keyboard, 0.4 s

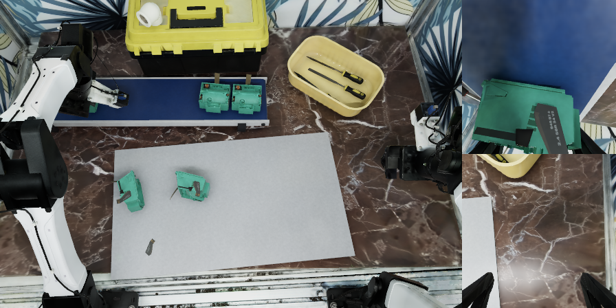R 377 722 292, 0 90 44, 100 -1 0, 92. L -385 793 485, -39 90 21, -8 19 -98, 68. Camera 871, 0 92 39, 100 0 0

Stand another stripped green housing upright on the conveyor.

L> w1 z25
